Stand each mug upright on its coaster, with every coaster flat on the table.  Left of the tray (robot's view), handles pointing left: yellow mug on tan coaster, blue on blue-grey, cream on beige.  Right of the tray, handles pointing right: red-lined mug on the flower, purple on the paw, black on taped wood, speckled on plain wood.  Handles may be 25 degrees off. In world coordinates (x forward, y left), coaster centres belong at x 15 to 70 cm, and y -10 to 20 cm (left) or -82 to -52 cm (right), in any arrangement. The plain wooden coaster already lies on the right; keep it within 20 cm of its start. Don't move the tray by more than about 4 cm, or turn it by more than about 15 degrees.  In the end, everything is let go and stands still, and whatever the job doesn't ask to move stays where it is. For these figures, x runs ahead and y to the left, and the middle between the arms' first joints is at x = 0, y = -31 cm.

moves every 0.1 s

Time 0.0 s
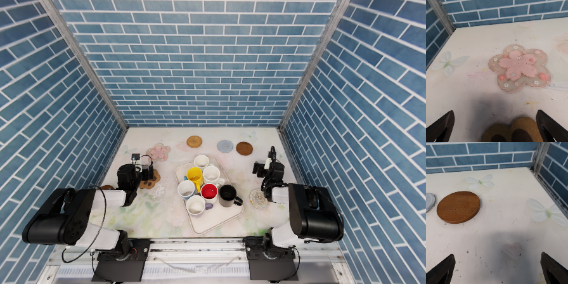C550 R572682364511544589599499488094 L402682359485546587599513510094

R497506488490498501500 L503505496492503499500
R493513476481495503500 L506510491483506498500
R486518453469489504500 L513517496473516495500
R482522436462483505500 L518519505468524492500
R483521424456481504493 L516521507462527492492
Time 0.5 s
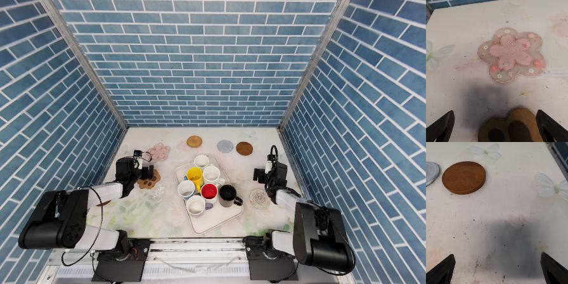C550 R570685352503566575600500496092 L404685361497565576599510496092

R484522416452480503493 L516527500457529493492
R487518411449481500493 L512524496454529497492
R490513408448482498500 L508516495455529500500
R494507409449483496494 L504510496458526503500
R498502412450484493500 L502506494461523505500
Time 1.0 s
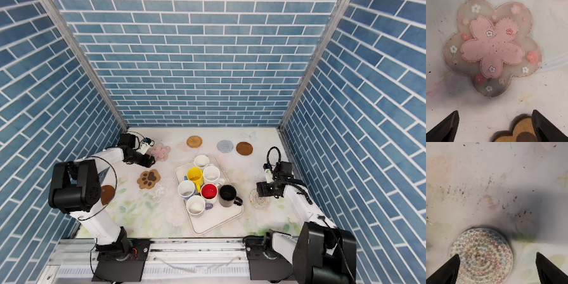C550 R567688326494595531599501516082 L404689372514591538593501464084

R501498415451485491495 L501508501477514503500
R502496418452486489500 L500509509492506502500
R500493428458487489500 L500508505498501501500
R500490438464489489500 L500502509502499500500
R499498462477493493500 L499500508
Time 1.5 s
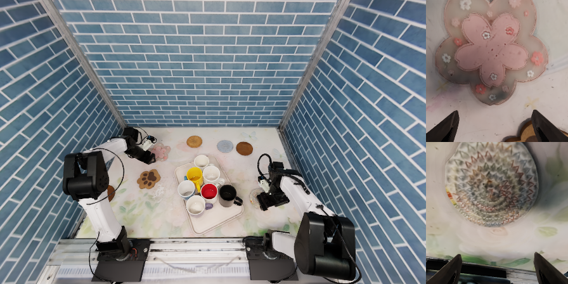C550 R567688306504599487595500531079 L404691376515595528591498458084

R498506484489496498500 L500498507
R499506493495499500500 L500499504
R499503493496499500500 L500500502
R499502489495499500500 L500500502
R498501487494499500500
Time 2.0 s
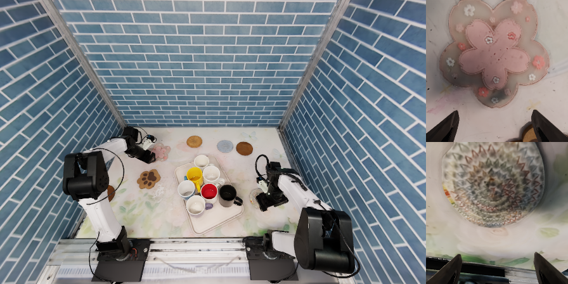C550 R567689307506599486595499532079 L404691377515594530591499458084

R498501486493499500500
R498501485493499500500
R499501486493500500500
R499500487494500500500
R500499491496500500500
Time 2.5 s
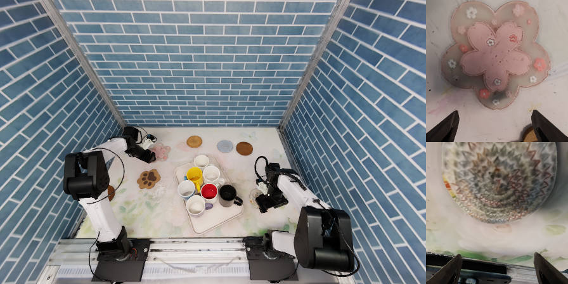C550 R567689304505598482594501533079 L404691378515594530591499458084

R500499495
R500499498 L501501498
R500500499
R501500500
hold
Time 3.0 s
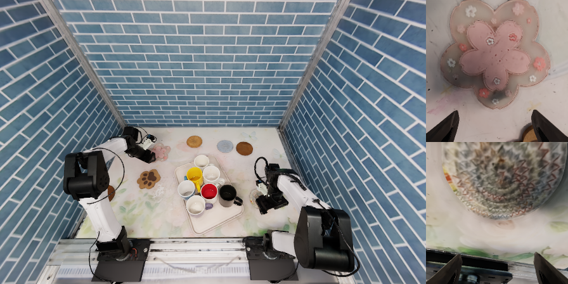C550 R566689303505598480594502533079 L404691377515594530591499458084

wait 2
R501508511503500499500 L501506503
R502516520506500499500 L501511507501499501500
R502524523506500499500 L502517508
R502528524506500499500 L502518510
R501524518505500499500 L501516509503499500500
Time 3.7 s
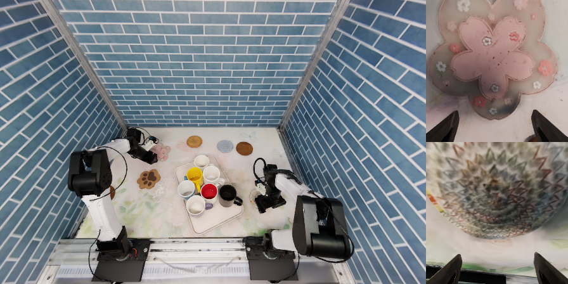C550 R567696306506598480594501533079 L405696378514595528591498459084

R500521512504500500500 L501514507
R500515508503500500500 L500512504
R500513506 L501511502
R497508510502501500500 L501510498500500500500
R495504513502502501500 L501509496
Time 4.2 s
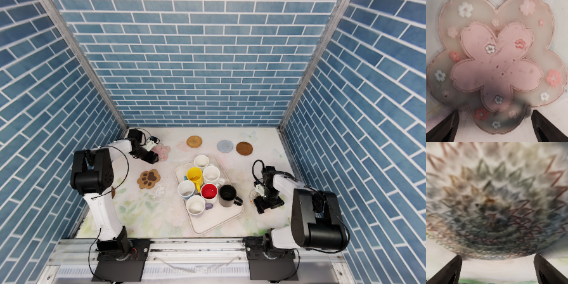C550 R567700306507598480594500533078 L405698381514594530591499459084

R492504523502502501500 L501508495
R489504532503503502500 L500507495
R486503540505502502500 L500507495
R484503544506502503500 L500507495
R483503546507501503500 L500507495
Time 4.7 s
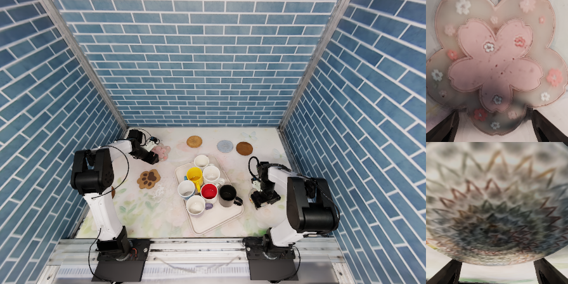C550 R565700311509596475595500533078 L405699380514594530591499459084

R484503548507502503500 L500505496
R484503547506502503500 L500504497
R484503546506502503500 L500504495
R484503544506501503500 L500504495
R484503543505501502500 L500504495
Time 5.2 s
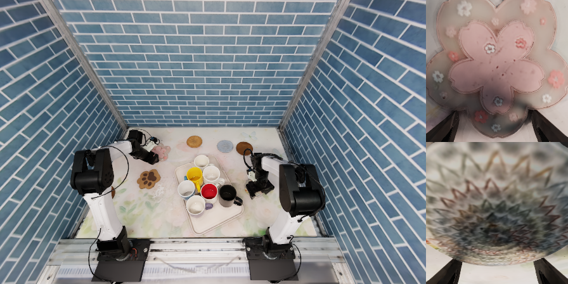C550 R560700325509597476594500533078 L405699381514594532591500459083

R484503543505501502500 L500504495
R484503542504501502500 L500504495
R484503541504502502500 L500504495
R484503539503502502500 L500504495
R484503538503502502500 L500504495
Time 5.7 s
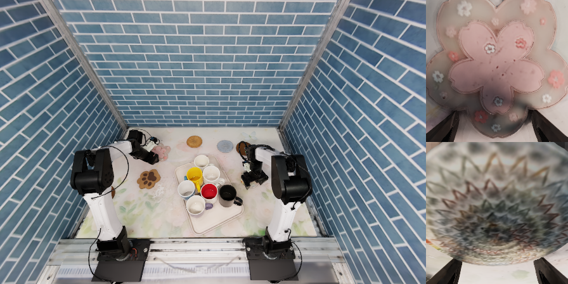C550 R556700338509597478594499533078 L405699381514594532591500459083

R484503537502501502500 L500504495
R484503537502501502500 L500504495
R484503536 L500504495
R484503534 L500504495
R485503533 L500504495
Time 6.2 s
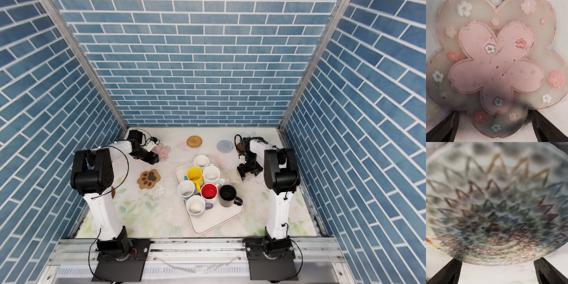C550 R551700351509597479594499533078 L405699381514594532591500459083

R486503529500501502500 L500504495
R488502525499500502500 L500504495
R491502518 L500504495
R492502513 L500504495
R493503509500500502500 L500504495
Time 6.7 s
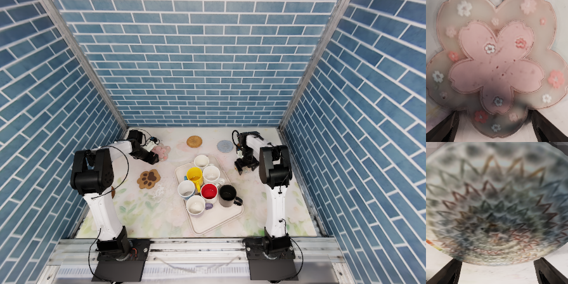C550 R549700359509597478594499533078 L405699381514594532591500459083

R493504509502500502500 L500504495
R494499506 L500504495
R495494503501500502500 L500504495
R495485501 L500504495
R496476499500500502500 L500504495
R496468505502497503500 L500504495
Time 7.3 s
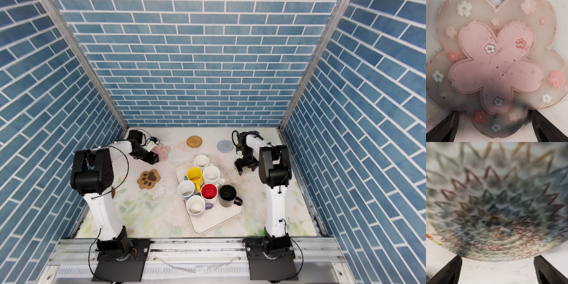C550 R549699358509597476594500533078 L405699381514594532591500459083

R496463512506494504500 L500504495
R494468542521482510500 L500504495
R493476569534470515500 L500504495
R493479582541463520500 L500504495
R493481584543461523500 L500504495
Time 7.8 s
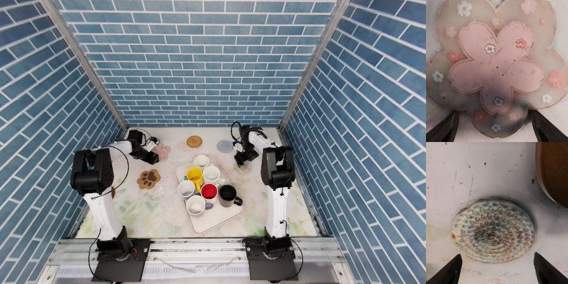C550 R547693369502600495586501552078 L405699381514594532591500459083

R495481574539462526495 L500504495
R493479568536462529495 L500504495
R490475561533462532500 L500504495
R488476555529463534500 L500504495
R489480548523468533500 L500504495
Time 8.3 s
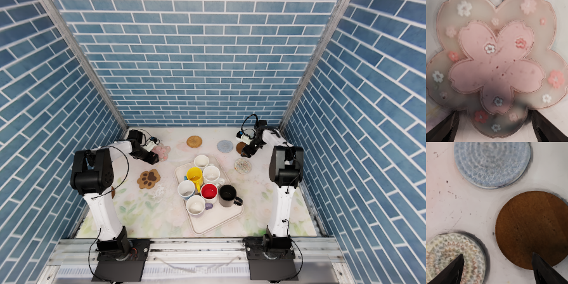C550 R549690391461590522556504582074 L405699381514594532591500459083

R491484537517472531500 L500504495
R497494528511484519500 L500504495
R503503524508494509500 L500504495
R502503515505499504500 L500504495
R501498513506499503500 L500504495
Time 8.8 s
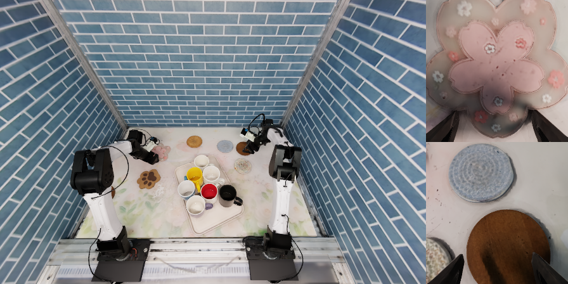C550 R551692399446581523545505589074 L405699381514594532591500459083

R499494512506499503500 L500504495
R499492512506499503500 L500504495
R499492511506499503500 L500504495
R499492511506499503500 L500504495
R498493510505499503500 L500504495
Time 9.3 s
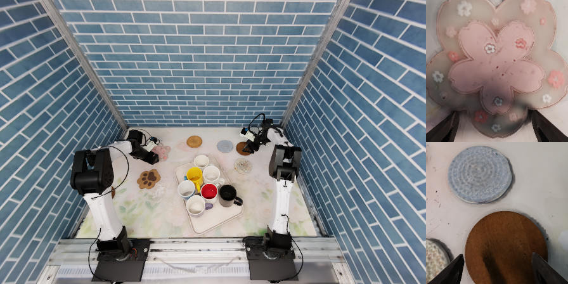C550 R551691400445580524545504589074 L405699381514594532591500459083

R497495508504499503500 L500504495
R498498505503499502500 L500504495
R499501502 L500504495
L500504495
R500502499 L500504495
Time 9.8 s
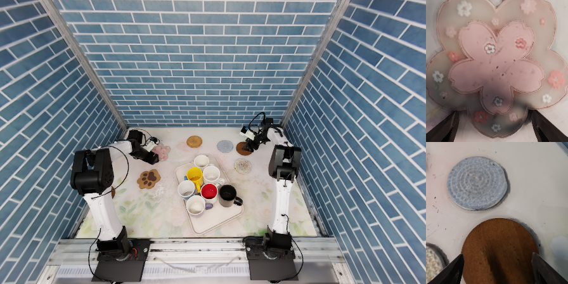C550 R550690402443578526544502590074 L405699381514594532591500459083

R500502498 L500504495
R500501498 L500504495
R500501498 L500504495
R500501498 L500504495
R500501498 L500504495
R500502498 L500504495
R500501498 L500504495
L500504495
L500504495
L500504495
L500504495
R495501505 L500504495
R489503510500502499500 L500504495
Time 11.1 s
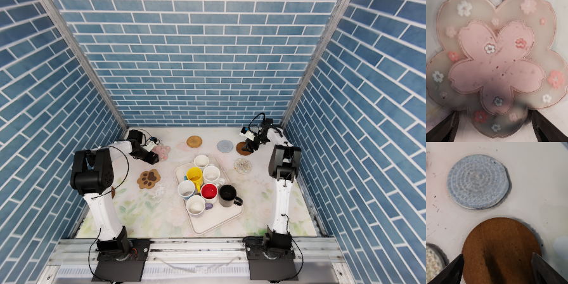C550 R550691402443578526544503590074 L405699381514594532591500459083

R482505515 L500504495
R476508520 L500504495
R472509521499502499500 L500504495
R473510520499503498500 L500504495
R478510518499503498500 L500504495
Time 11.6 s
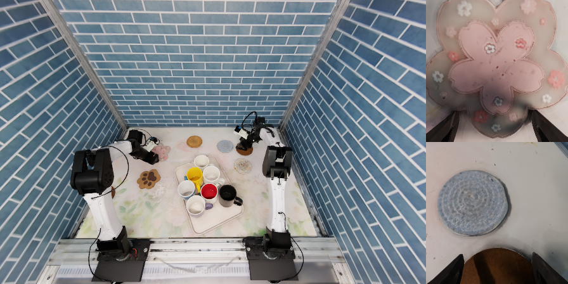C550 R540694408442577526544503590074 L405699381514594532591500459083

R483511516500503498500 L500504495
R491511515502502498500 L500504495
R496513512503501498500 L500504495
R500512510503501498500 L500504495
R501511508503501498500 L500504495
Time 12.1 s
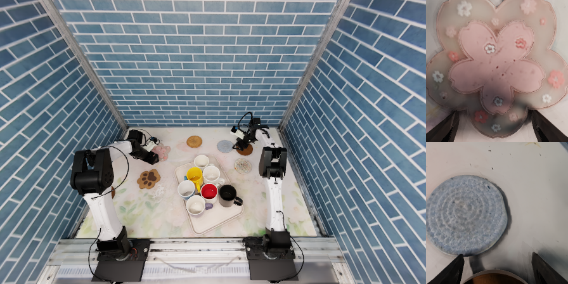C550 R537698411442577527544501590074 L405699381514594532591500459083

R509514501499503495500 L500504495
R517518493495504492500 L500504495
R528513498495513490500 L500504495
R536510503495521487500 L500504495
R552516495490529482500 L500504495
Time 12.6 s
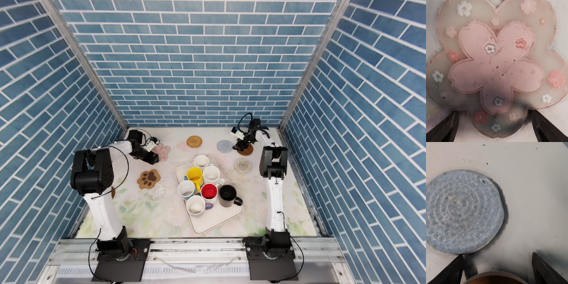C550 R538699411446579530549501587074 L405699381514594532591500459083

R568523487485535477500 L500504495
R567522482484532480500 L500504495
R562519479485528484500 L500504495
R556519474485520487500 L500504495
R551519468485515488500 L500504495
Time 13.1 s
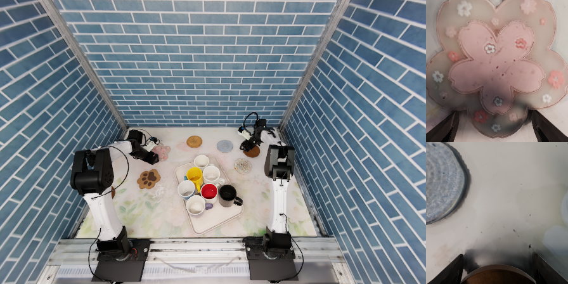C550 R553699409463586535569500573074 L405699381514594532591500459083

R548519466486511489500 L500504495
R546518464486508490500 L500504495
R545517465487506491500 L500504495
R544516465488504492500 L500504495
R535511472492503495500 L500504495
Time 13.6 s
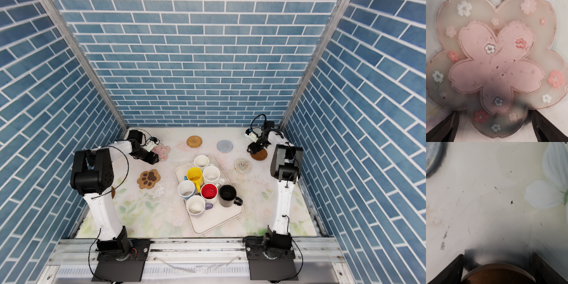C550 R564699403468589534572500569074 L405699381514594532591500459083

R527505480496502498500 L500504495
R518501488498501499500 L500504495
R512498493500501500500 L500504495
R510499492498502499500 L500504495
R511501489496503497500 L500504495
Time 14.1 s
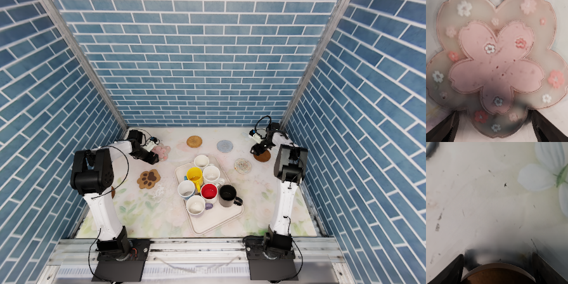C550 R568699401467588535572500569074 L405699381514594532591500459083

R509500489494503497500 L500504495
R507498489493503498500 L500504495
R507489489493503498500 L500504495
R507480489493503498500 L500504495
R509471492496505498500 L500504495
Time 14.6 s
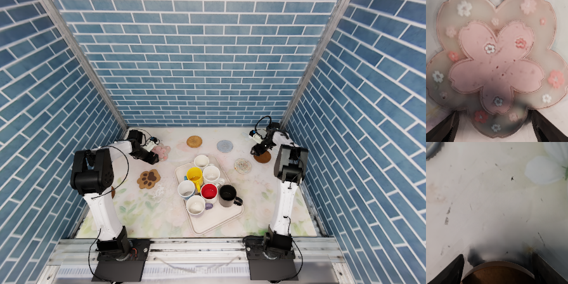C550 R568698398466589529572505569074 L405699381514594532591500459083

R510463495499508499500 L500504495
R520446496510522502500 L500504495
R529427497520536504500 L500504495
R536415484524545505500 L500504495
R540409483527549504500 L500504495
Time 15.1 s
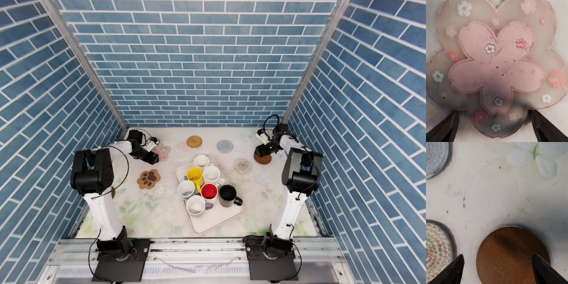C550 R573684388472586543589506545074 L405699381514594532591500459083

R540415477526549502500 L500504495
R538423469523548502500 L500504495
R538429464520547500500 L500504495
R538430460518547498500 L500504495
R534434463514541496500 L500504495
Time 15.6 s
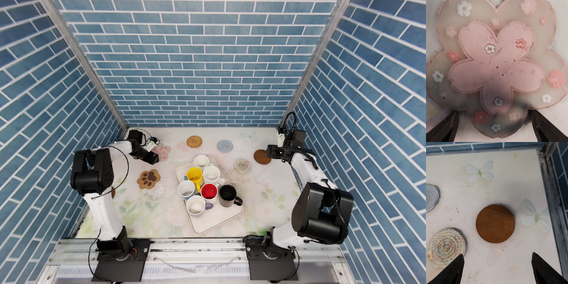C550 R582660370501574567600503495074 L405699381514594532591500459083

R529440465511535495500 L500504495
R518460479509522495500 L500504495
R509480488507511496500 L500504495
R505492496505506496500 L500504495
R504492501505504497500 L500504495
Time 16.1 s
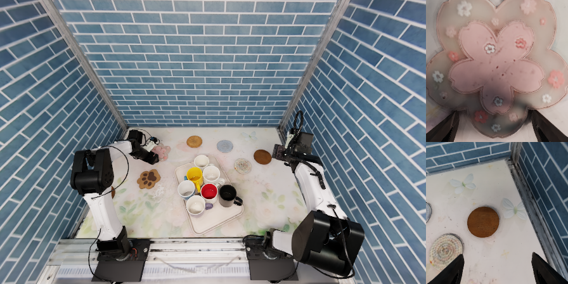C550 R586651362515571569597501477074 L405699381514594532591500459083

R505484505507504496500 L500504495
R506481507508504496500 L500504495
R506481507508504496500 L500504495
R506481507508504496500 L500504495
R505482506507503497500 L500504495
